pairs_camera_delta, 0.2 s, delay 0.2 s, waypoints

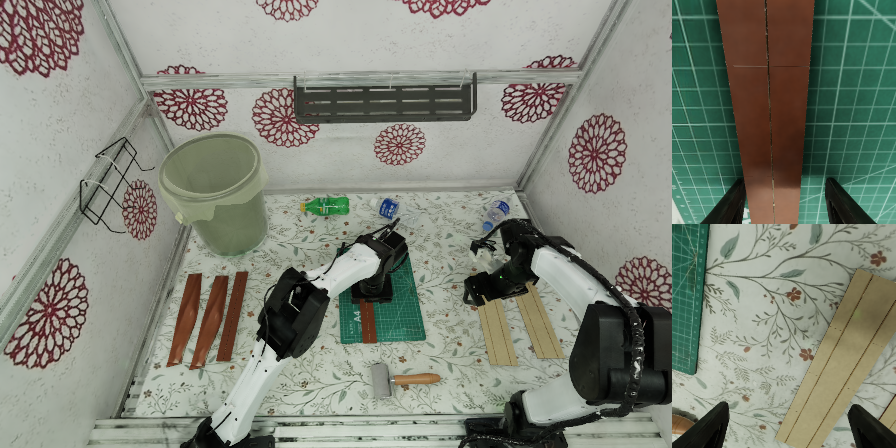R 366 178 862, -15 52 84, 95 -15 27, 87. L 91 209 945, 2 61 79, 100 -3 0, 56. Camera 878, -2 -64 -77

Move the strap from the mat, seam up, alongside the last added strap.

R: position x=+37 y=-6 z=+20 rotation rx=-6.2 ry=+13.4 rz=+6.3 grip=+1 | L: position x=+2 y=+11 z=-4 rotation rx=-1.2 ry=+0.4 rz=-0.1 grip=+1
